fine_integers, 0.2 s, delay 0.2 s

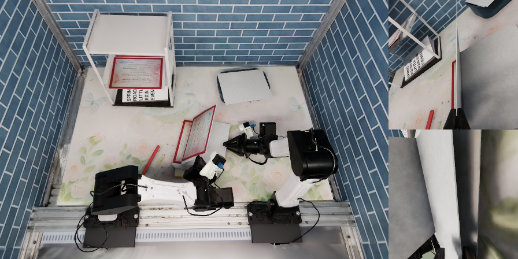R 279 -148 38, 23 88 -42, -16 -39 -91, 17. L 181 -21 142, 94 2 -34, -20 -79 -58, 2. Camera -123 17 963, 46 -3 -89, -2 -100 2
27920,-14826,3844,-19813,3095,-1228,1715,18096,-2119,14173,-21745,7360,-15162,176

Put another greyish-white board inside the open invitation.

28261,-14712,4104,-20955,2829,-1412,1818,18089,-2100,14157,-21739,7356,-15159,0
